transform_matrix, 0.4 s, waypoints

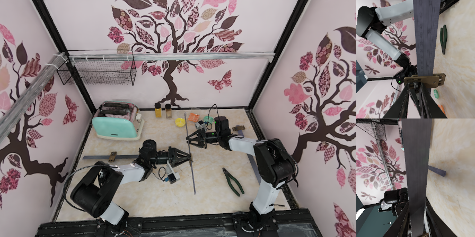R 349 -22 166, 2 98 -20, -3 -20 -98, 27. L 235 -2 190, 3 -100 -6, 3 7 -100, 19. Camera -147 64 889, 67 -3 -74, -3 -100 2
right matrix: 1.000 -0.027 0.016 0.349 -0.021 -0.201 0.979 -0.022 -0.023 -0.979 -0.202 0.166; gripper: 0.027
left matrix: -0.999 0.032 0.032 0.235 -0.030 0.065 -0.997 -0.002 -0.034 -0.997 -0.064 0.190; gripper: 0.019

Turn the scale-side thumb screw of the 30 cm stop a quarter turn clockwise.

right matrix: 1.000 -0.022 0.009 0.348 -0.013 -0.199 0.980 -0.023 -0.020 -0.980 -0.199 0.167; gripper: 0.000
left matrix: -0.999 0.024 0.024 0.234 -0.023 0.068 -0.997 -0.002 -0.025 -0.997 -0.067 0.189; gripper: 0.066
